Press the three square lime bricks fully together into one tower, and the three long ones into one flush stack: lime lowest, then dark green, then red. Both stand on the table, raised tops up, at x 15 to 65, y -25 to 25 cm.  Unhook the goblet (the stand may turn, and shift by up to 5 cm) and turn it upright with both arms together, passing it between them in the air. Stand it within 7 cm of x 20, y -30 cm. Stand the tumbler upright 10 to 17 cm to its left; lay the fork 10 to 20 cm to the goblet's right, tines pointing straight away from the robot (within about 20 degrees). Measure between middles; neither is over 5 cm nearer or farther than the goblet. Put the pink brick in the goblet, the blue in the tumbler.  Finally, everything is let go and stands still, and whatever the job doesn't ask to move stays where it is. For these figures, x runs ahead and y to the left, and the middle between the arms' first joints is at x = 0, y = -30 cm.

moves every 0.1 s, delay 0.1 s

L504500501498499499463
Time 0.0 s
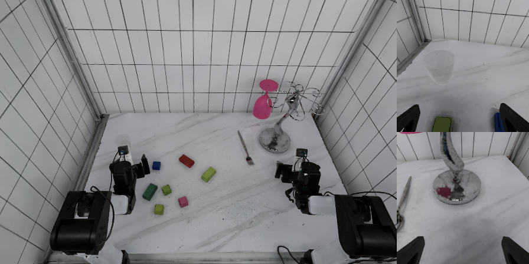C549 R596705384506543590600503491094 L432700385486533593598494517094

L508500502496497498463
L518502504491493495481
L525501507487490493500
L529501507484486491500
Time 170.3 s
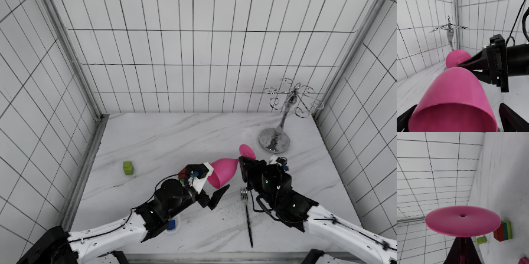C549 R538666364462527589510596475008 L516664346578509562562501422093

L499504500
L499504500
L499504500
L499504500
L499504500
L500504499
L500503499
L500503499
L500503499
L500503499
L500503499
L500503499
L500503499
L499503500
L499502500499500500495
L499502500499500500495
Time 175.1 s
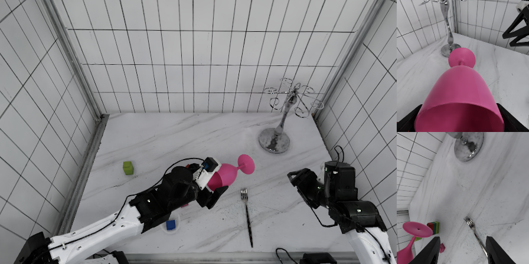C549 R583674344481572567567559455056 L516665343572540556561501421081

R549536465474465462500 L488538482477502533500
R544529470478469467500 L486535481477502532500
R540523475481473470500 L485532480478501532500
R529514481486479478500 L483530479478501532500
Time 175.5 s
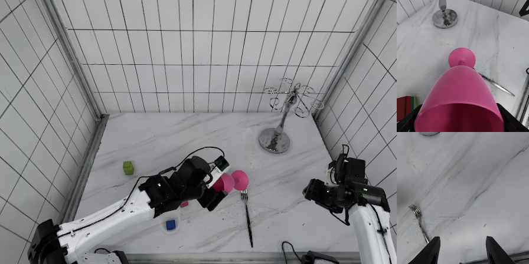C549 R599685337497590542591520465056 L516671340558569544559501419081

R521509486489485484500 L482529478478501531500
R511506489492490491500 L480528478477501531500
R505503492494494495500 L479527477477501531500
R501502493496496498500 L479525476477501531500
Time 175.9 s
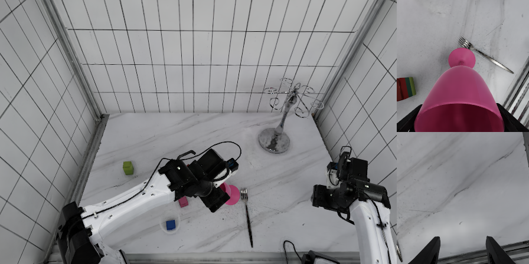C549 R606688335507593535597501477056 L515676337537589528557502418081

R499502493496498500500 L479523475477501531500
R498502494497498501500 L478520476479500528500
R498502494497499501500 L478517477481500525500
R498502495497499501500 L478513478485500520500
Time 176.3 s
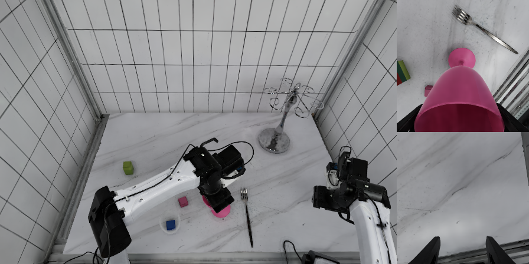C549 R606688334508594534598499479056 L514682334512599510556502417081

R498501496 L481509481488500516500
R499500498 L484506484491500511500
L487505487493499509500
L489505489494499507500
